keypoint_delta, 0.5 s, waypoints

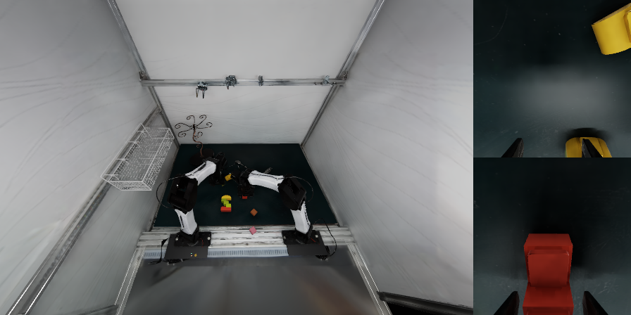R 61 856 382, 1 100 0, 100 -1 2, 55. L -122 815 441, 1 100 1, 100 -1 3, 53. Camera 886, 0 77 64, 100 0 0

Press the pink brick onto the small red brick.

R507432462489499495496503512 L500500500505500500496500500
